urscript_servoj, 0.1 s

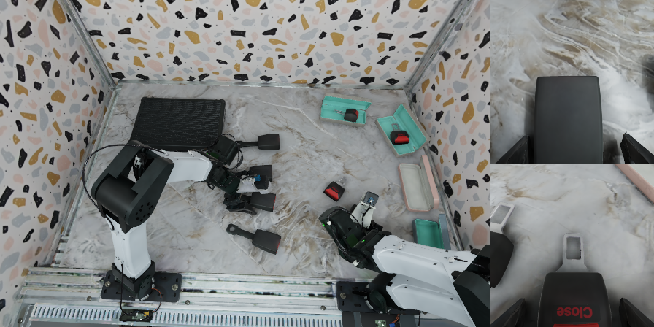R joints 41 68 10 -8 48 55, 215 -284 15, 69 -39 -62, -45 -89 6, 76. L joints -31 111 56 -18 45 62, 251 15 17, -17 -72 -68, -98 19 4, 74. Camera -94 32 823, 51 2 -86, 5 -100 0
servoj([0.7105, 1.1923, 0.1755, -0.1393, 0.8317, 0.9686]) # right
rq_move(44) # right
servoj([-0.5471, 1.9331, 0.9797, -0.3075, 0.7879, 1.0874]) # left
rq_move(48) # left

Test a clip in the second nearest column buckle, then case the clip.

servoj([0.6983, 1.2111, 0.1594, -0.0401, 0.7941, 0.9458]) # right
rq_move(66) # right
servoj([-0.5537, 1.9438, 0.9805, -0.2658, 0.7859, 1.0640]) # left
rq_move(65) # left
